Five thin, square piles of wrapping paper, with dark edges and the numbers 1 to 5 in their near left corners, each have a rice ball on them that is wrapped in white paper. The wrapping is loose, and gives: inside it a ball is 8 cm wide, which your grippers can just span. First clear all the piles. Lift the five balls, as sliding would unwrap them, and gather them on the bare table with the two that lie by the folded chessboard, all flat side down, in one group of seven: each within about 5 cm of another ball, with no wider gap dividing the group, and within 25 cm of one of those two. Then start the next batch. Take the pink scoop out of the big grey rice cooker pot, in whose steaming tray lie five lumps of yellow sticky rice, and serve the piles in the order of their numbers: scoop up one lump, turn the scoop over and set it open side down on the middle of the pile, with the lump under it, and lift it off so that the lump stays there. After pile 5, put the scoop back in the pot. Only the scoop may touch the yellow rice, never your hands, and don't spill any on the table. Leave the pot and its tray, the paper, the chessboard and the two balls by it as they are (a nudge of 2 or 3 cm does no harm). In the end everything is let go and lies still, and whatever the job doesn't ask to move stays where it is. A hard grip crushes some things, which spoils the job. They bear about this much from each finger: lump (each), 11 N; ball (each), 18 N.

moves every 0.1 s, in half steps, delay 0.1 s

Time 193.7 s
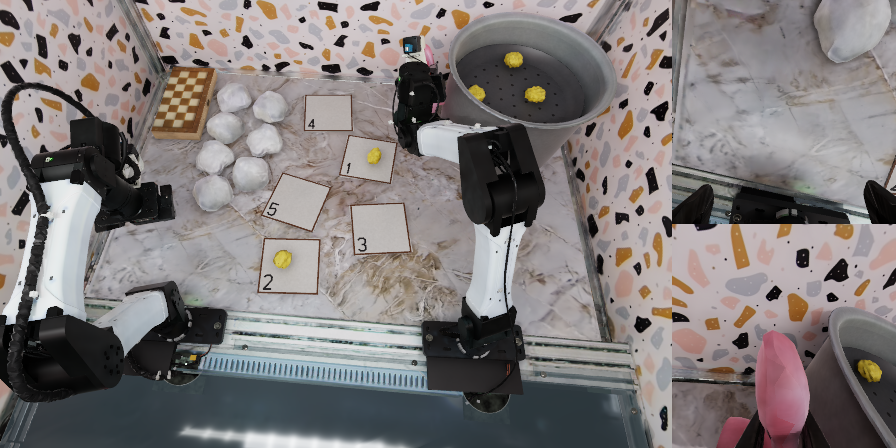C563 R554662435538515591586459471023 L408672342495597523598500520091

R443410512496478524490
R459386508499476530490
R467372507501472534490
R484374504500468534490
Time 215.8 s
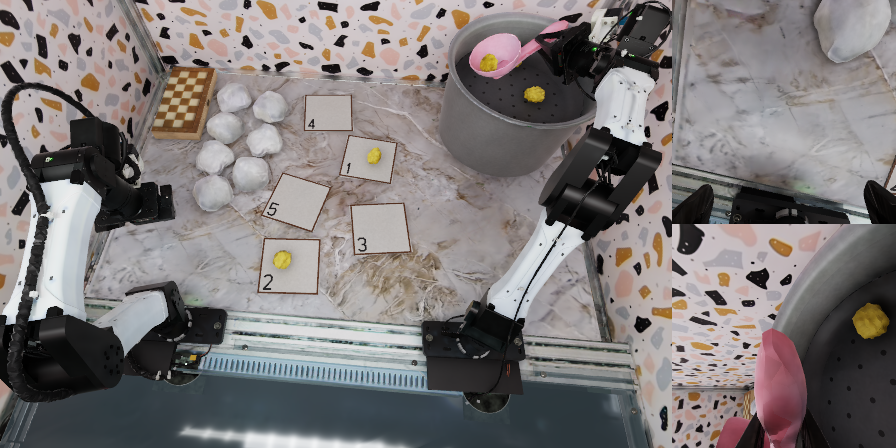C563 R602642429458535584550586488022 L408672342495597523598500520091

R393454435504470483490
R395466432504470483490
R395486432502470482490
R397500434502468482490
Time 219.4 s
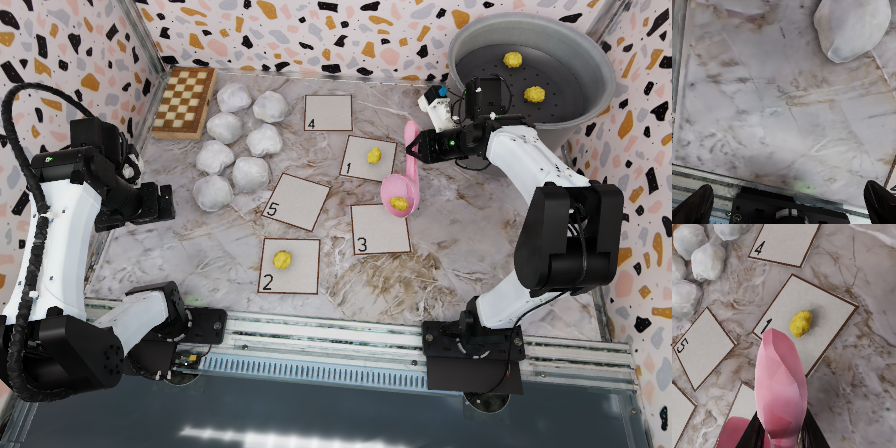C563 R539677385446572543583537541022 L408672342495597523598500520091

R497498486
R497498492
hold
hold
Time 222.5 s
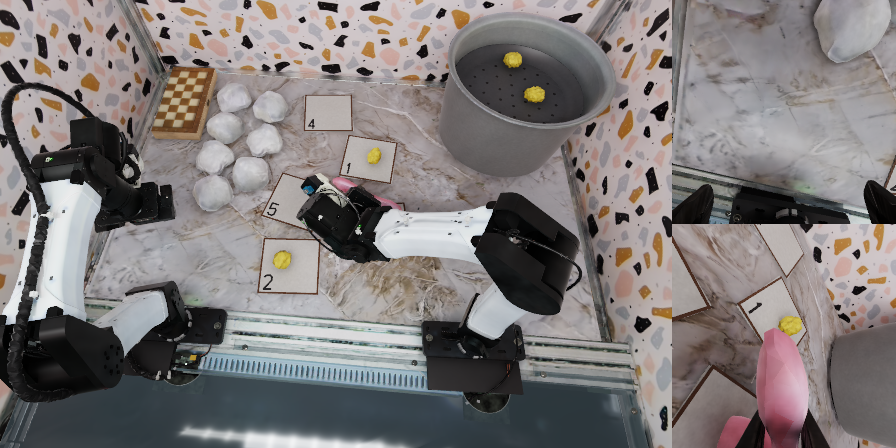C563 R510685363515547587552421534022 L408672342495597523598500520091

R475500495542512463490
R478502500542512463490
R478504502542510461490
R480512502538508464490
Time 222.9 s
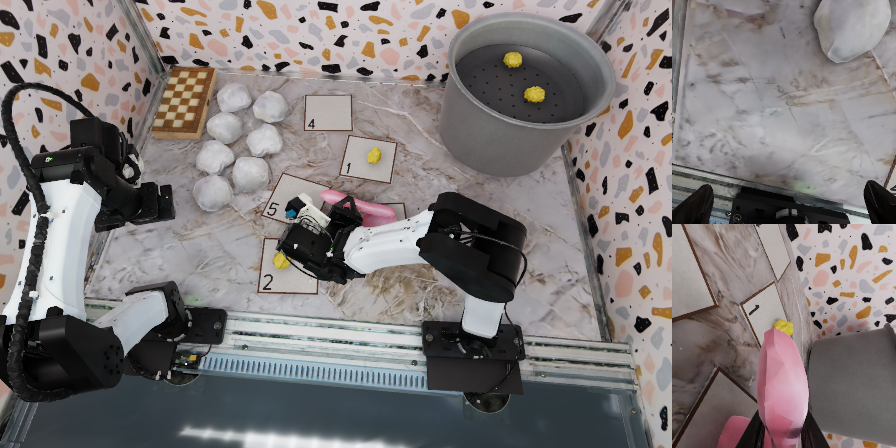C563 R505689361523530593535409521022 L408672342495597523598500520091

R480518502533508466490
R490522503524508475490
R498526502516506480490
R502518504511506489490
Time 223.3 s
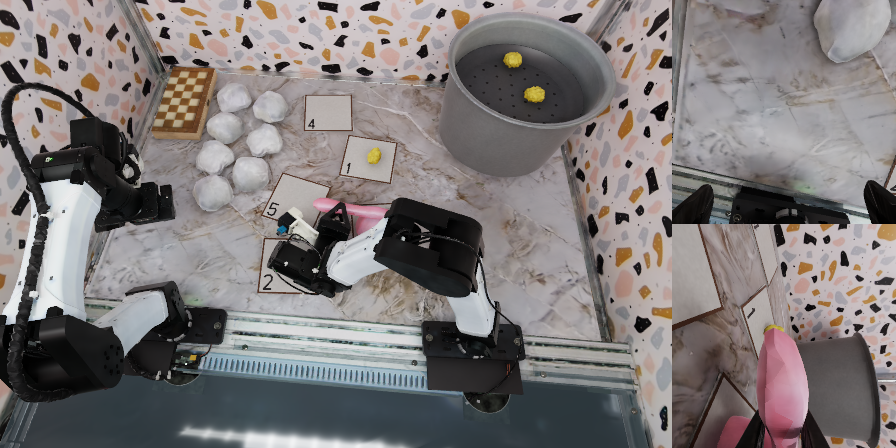C563 R502693360526516595519402511022 L408672342495597523598500520091

R504512504508506495490
R506510503506506497490
R508510503506506497490
R512496503499504492490
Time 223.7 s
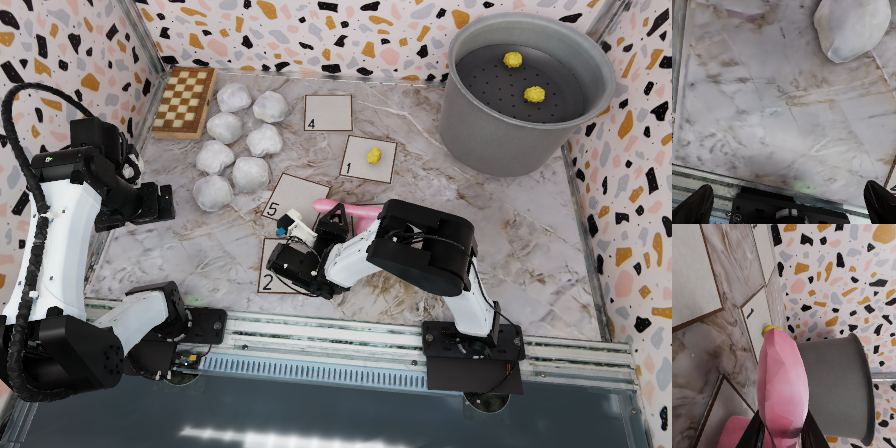C563 R502694360526513596517402509022 L408672342495597523598500520091

R518482500495504488490
R520454502487504495490
R519422504485502508490
R513388511491504525490
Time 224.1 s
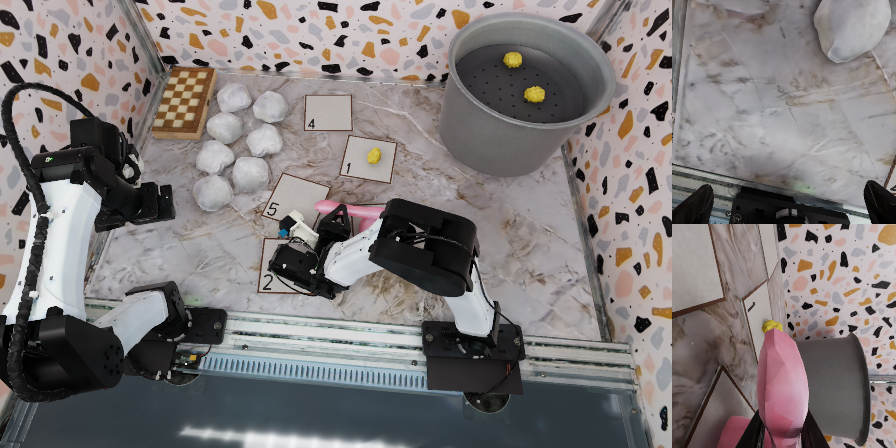C563 R503692359527516595514402513022 L408672342495597523598500520091

R514376517498506534490
R514418517498506522490
R513462511497504508490
R513494505
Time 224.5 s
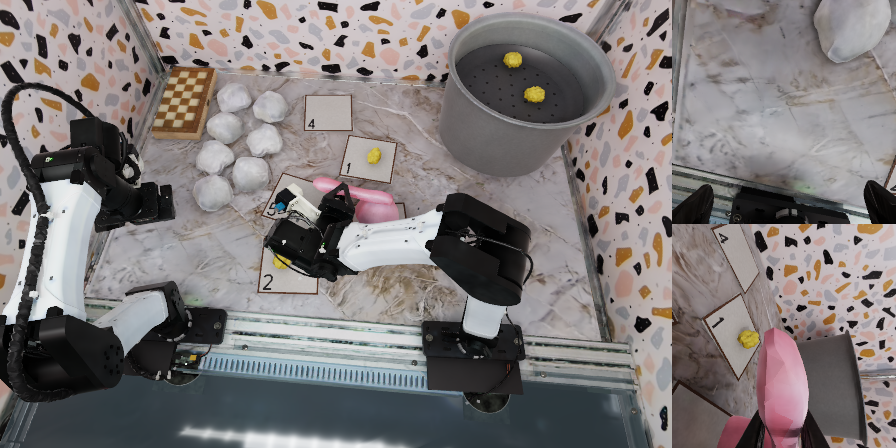C563 R503675361525521595530406513022 L408672342495597523598500520091

R510500503
R509498505
R509496505
R507494505
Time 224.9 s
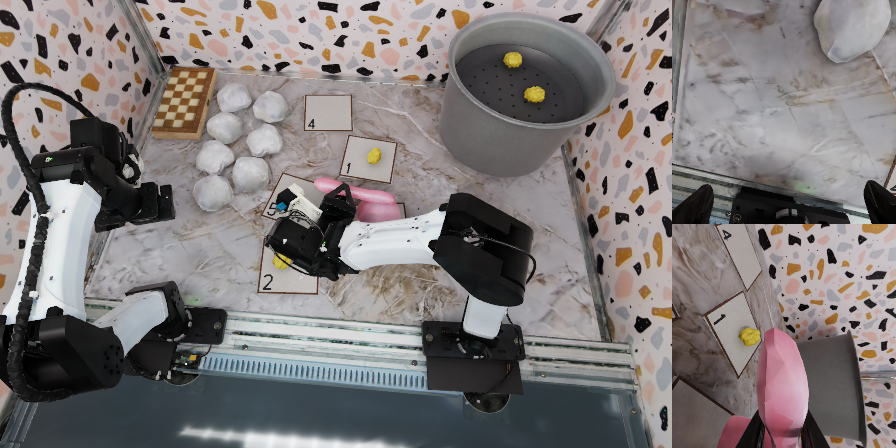C563 R504676361525523594529405515022 L408672342495597523598500520091

R504494504
R500494502
R498494502
R498494502
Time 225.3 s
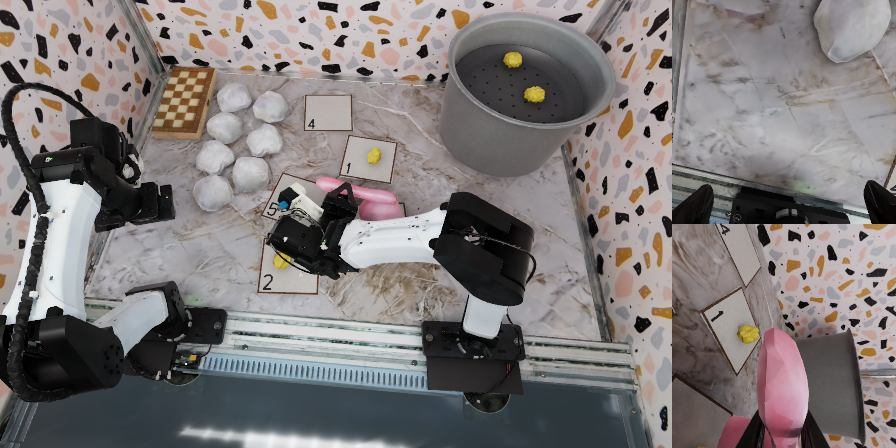C563 R504676361526523594529405515022 L408672342495597523598500520091

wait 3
R509486507498502502490
R520474514494502503490
R539446528493504509490
R552424537491506513490
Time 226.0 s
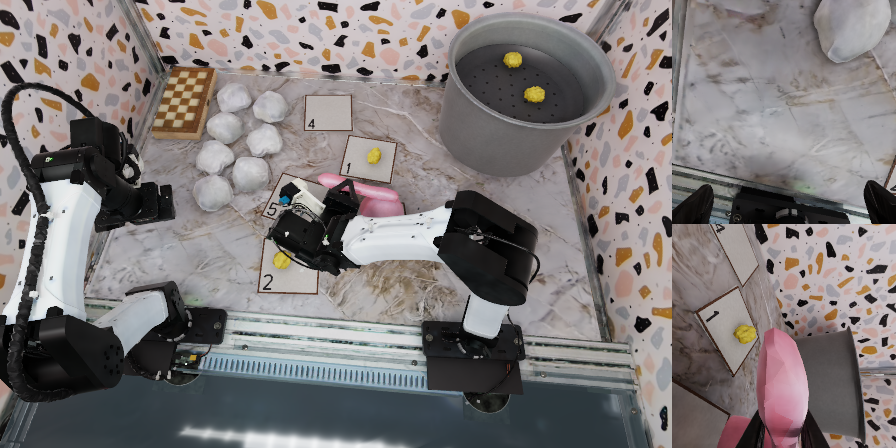C563 R506673363527524593531406515022 L408672342495597523598500520091

R565408544492508519490
R569406547492506519490
R573408547490504519490
R573412547490502519490
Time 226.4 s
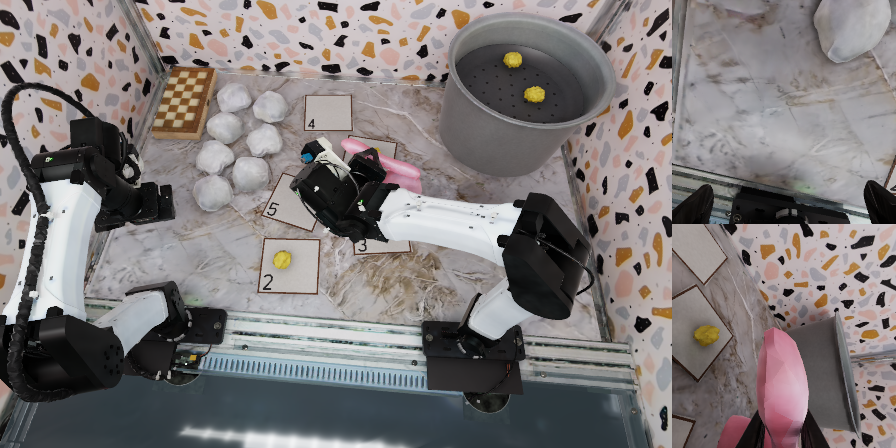C563 R518657371531529591545411513022 L408672342495597523598500520091

R571414547492500521490
R571416547492498523490
R571420547494496523490
R569420549496494524490
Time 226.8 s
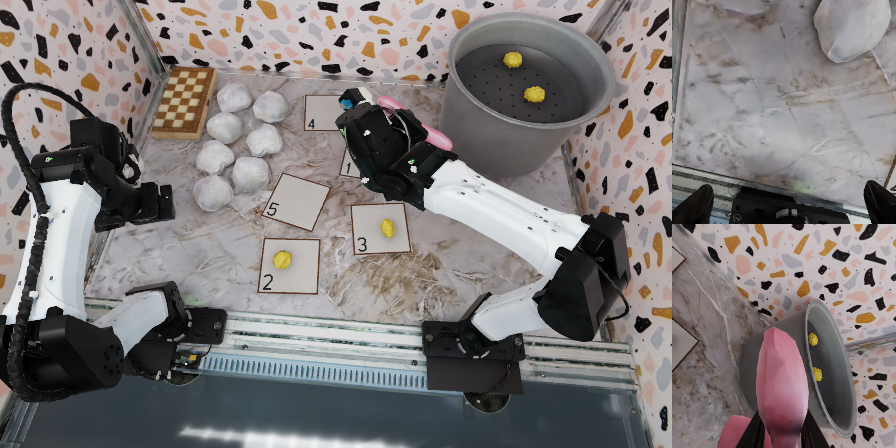C563 R534641380533533588557419509022 L408672342495597523598500520091

R569422549498492524490
R572424551501490526490
R574428555503488528490
R576430558507488527490
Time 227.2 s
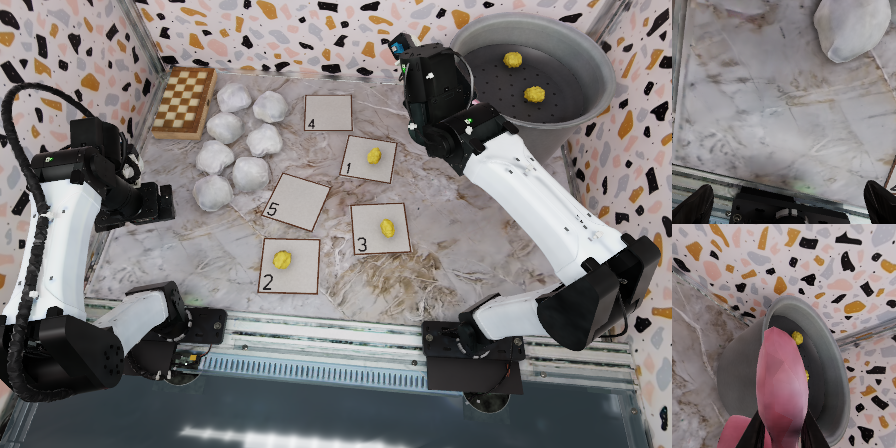C563 R551626388533536587569428504022 L408672342495597523598500520091

R562446556509486525490
R546464556506486521490
R534484561504484520490
R511498551501484514490
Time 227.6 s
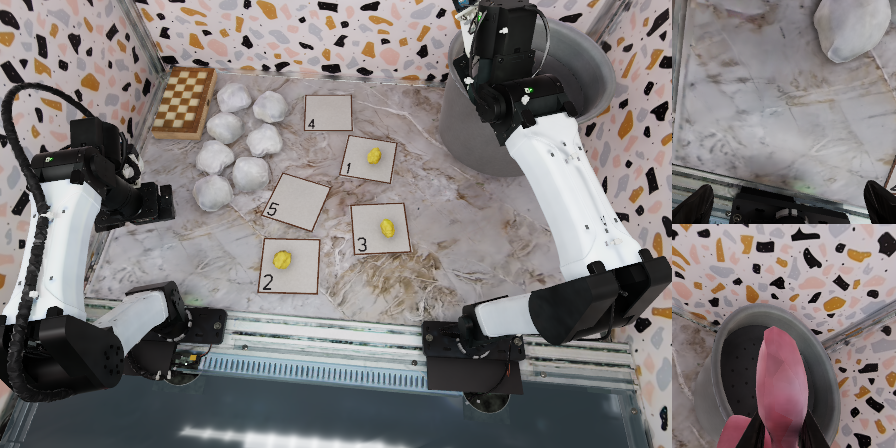C563 R567615395531535588578437497022 L408672342495597523598500520091

R519504550503486514490
R527500551506486516490
R544492560510490519490
R536490555512492515490
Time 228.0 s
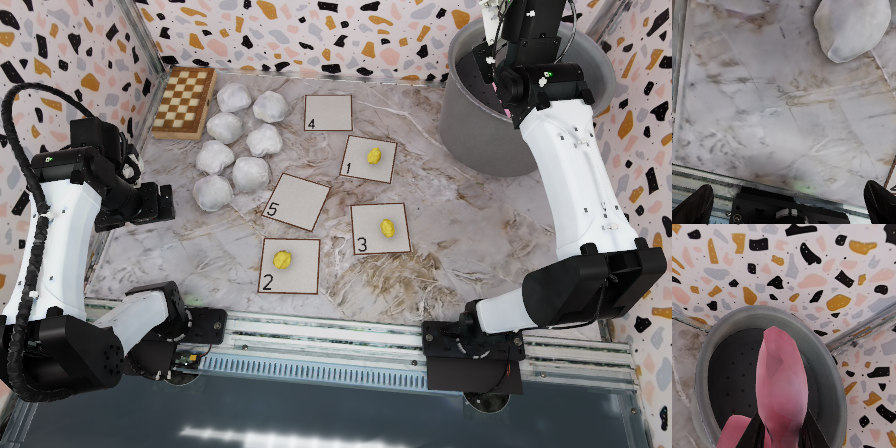C563 R575616400528538588582443499022 L408672342495597523598500520091

R530492555514490517490
R534494559514488517490
R547494566516490518490
R542494558516492514490
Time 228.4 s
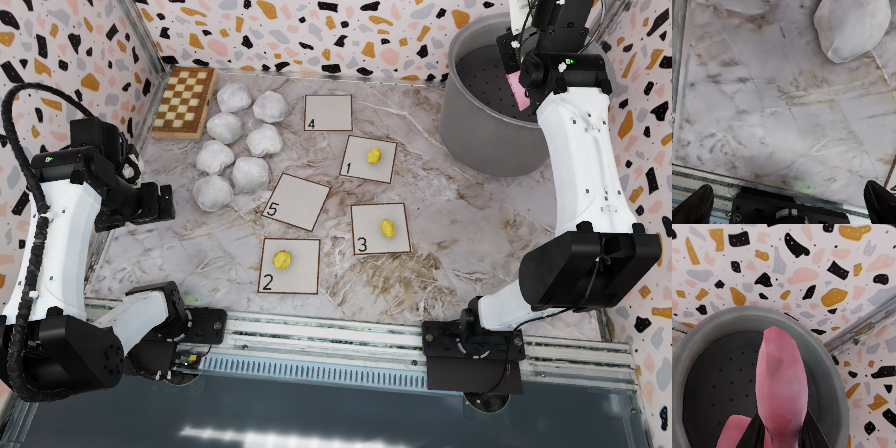C563 R585616406527539588586449496022 L408672342495597523598500520091

R538498556516490516490
R536496559516488516490
R549494565518490518490
R544496556516492514490
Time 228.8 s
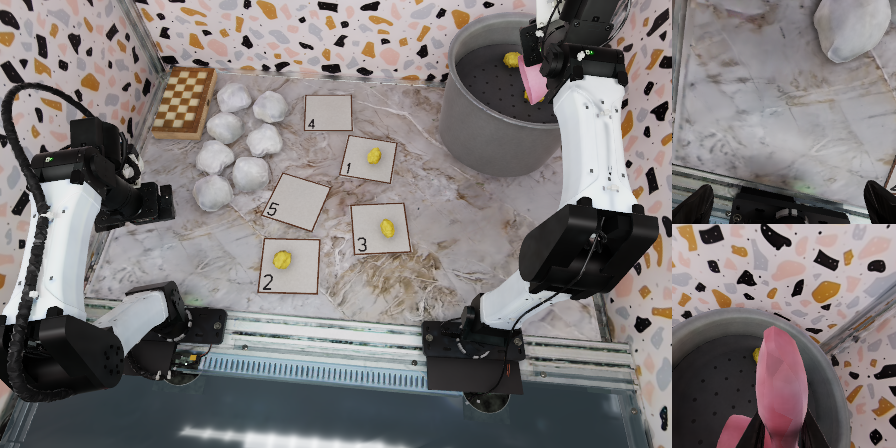C563 R596618411525538589589455494022 L408672342495597523598500520091

R542502554516490514490
R542504556516490516490
R555504561518490516490
R546502552518492514490
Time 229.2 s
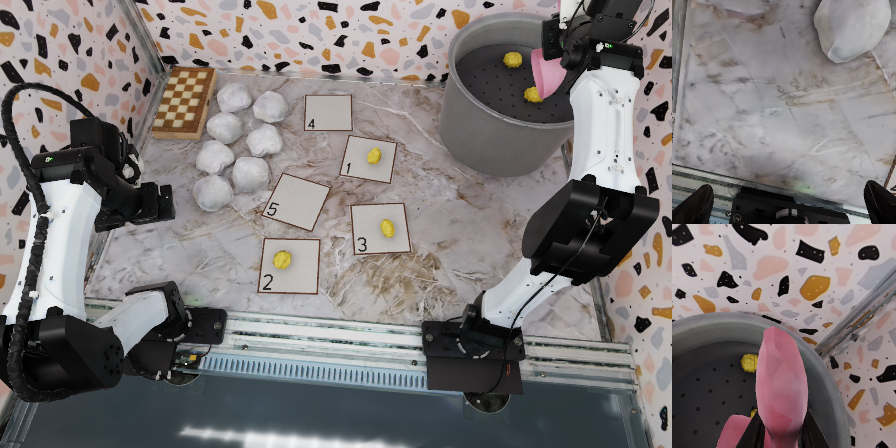C563 R606620417524538590592462491022 L408672342495597523598500520091

R545508550516490514490
R546508552516490514490
R552506555518490514490
R547510549515492512490
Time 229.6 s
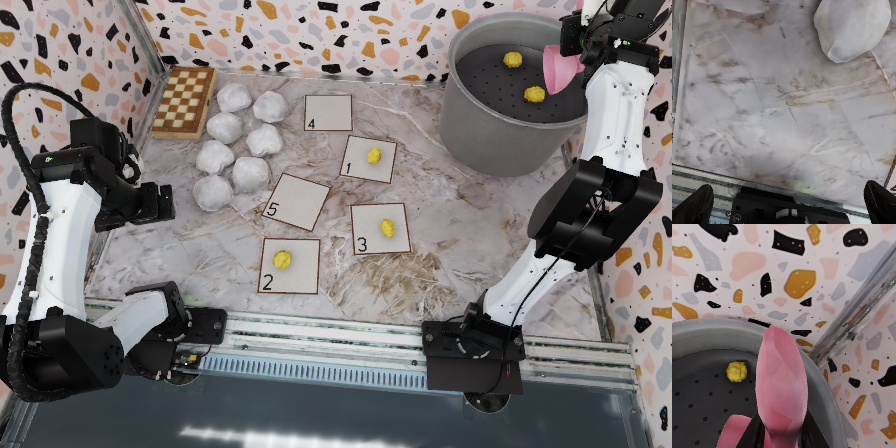C563 R616623421522536590595470489022 L408672342495597523598500520091

R537514542513492509490
R524510538513492507490
R520504534513492505490
R519500532512492503490
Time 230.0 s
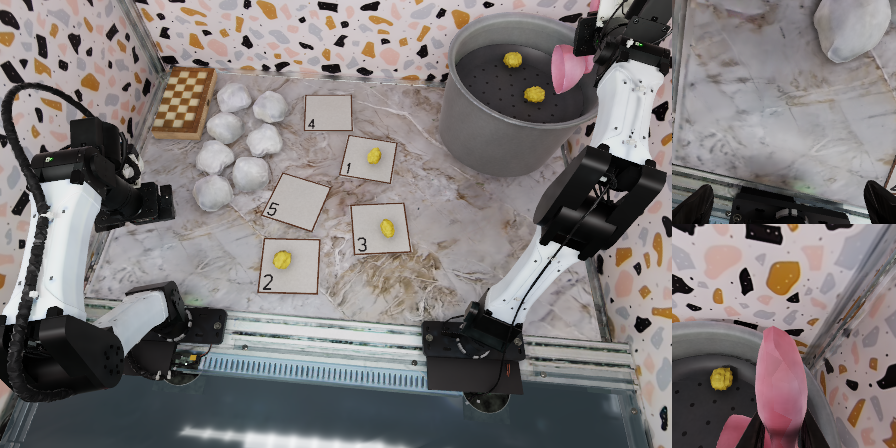C563 R624627425522536591596475487022 L408672342495597523598500520091

R517500528510494501490
R513502529508494501490
R511506527508494501490
R511508527508494501490
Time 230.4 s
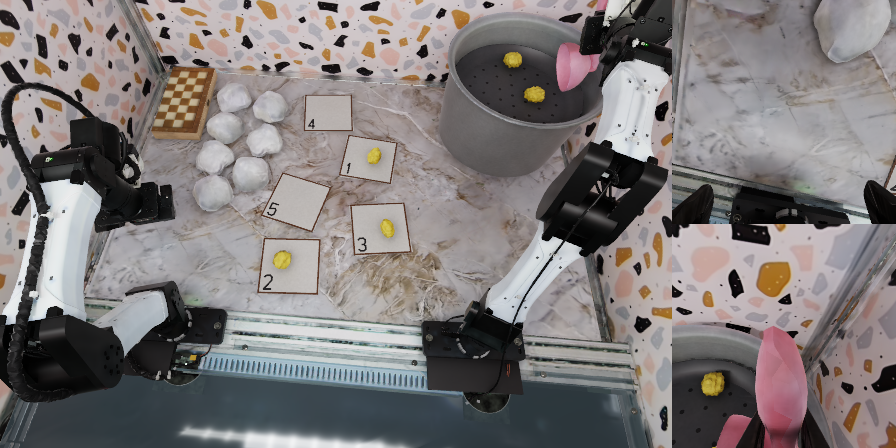C563 R628627426522534591596476486022 L408672342495597523598500520091

R513512525506494501490
R511510525506494501490
R506506523508492501490
R500504522508492501490
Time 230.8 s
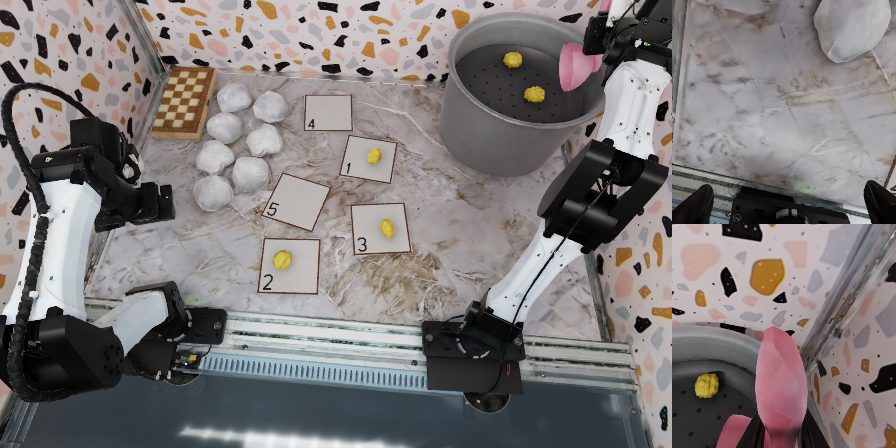C563 R630628427523535591596477485022 L408672342495597523598500520091

R496502522508492499490
R496502522508492499490
R496502522506492499490
R496504521506492499490
